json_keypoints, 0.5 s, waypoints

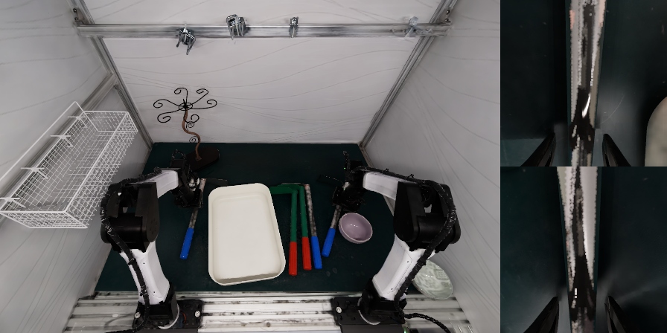R 368 -330 17, 13 1 -99, -50 -86 -8, 45. L 376 282 22, 11 -17 -98, -8 -98 16, 44. Camera -58 61 794, 64 -1 -77, -2 -100 0
{"right": {"points": [352.2, -331.9, 135.6, 383.8, -302.4, 19.1, 351.6, -358.4, 14.2]}, "left": {"points": [363.1, 302.2, 139.2, 373.6, 250.6, 26.7, 378.8, 313.8, 16.5]}}

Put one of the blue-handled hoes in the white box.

{"right": {"points": [357.7, -334.7, 142.0, 392.1, -305.8, 26.1, 360.8, -361.8, 20.8]}, "left": {"points": [363.2, 302.2, 139.3, 373.8, 250.6, 26.8, 378.9, 313.9, 16.6]}}
